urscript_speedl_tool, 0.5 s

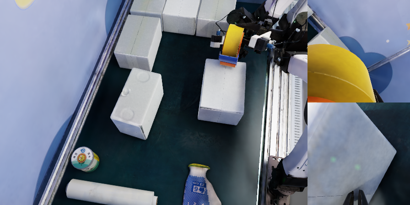R 215 838 560, -51 50 -70, -32 65 69, 4. L 226 632 558, -93 0 36, 20 -83 52, 34. Camera 896, -9 90 43, 100 10 0

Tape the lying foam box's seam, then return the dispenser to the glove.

speedl(in_tool([0.000, 0.000, 0.000, 0.00, 0.00, 0.00]), a=5) # right
rq_move(245) # right
speedl(in_tool([0.090, 0.041, 0.028, 0.00, 0.05, 0.08]), a=5) # left
rq_move(203) # left
